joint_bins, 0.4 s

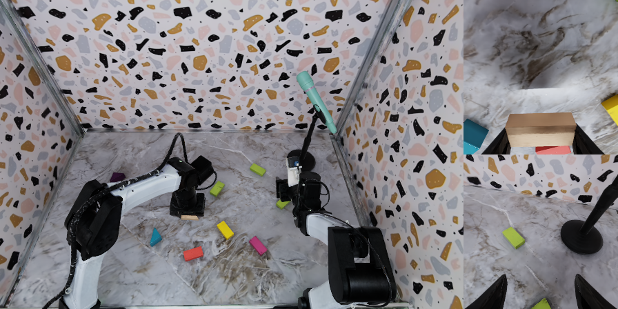R joints 0 87 33 27 -6 -7, 412 -286 121, 89 10 -45, 15 -99 8, 70. L joints -40 120 93 -63 0 -38, 306 48 60, 1 -1 -100, -5 -100 1, 58. Camera -129 -63 897, 64 -3 -77, -2 -100 3

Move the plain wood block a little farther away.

131 167 199 50 108 95 145 134 148 156 121 127 129 130
